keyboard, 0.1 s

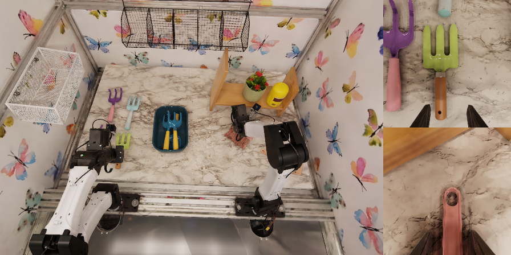R 301 897 512, 43 73 53, 78 -1 -62, 45. L -299 816 320, 1 89 46, 100 0 -2, 44. Camera 914, 2 88 48, 100 -2 0

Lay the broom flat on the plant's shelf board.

R> f1 w1
